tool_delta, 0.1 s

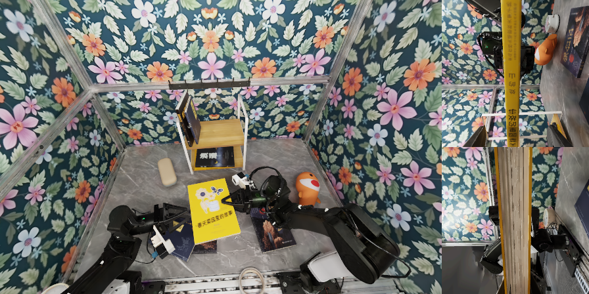R 5 601 318, -99 -1 -10, -1 100 0, 12. L -134 603 273, 98 0 22, 0 100 0, 55. Camera 821, -1 71 70, 100 2 0

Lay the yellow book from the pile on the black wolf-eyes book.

R500500500500500500488 L495495520500496501501
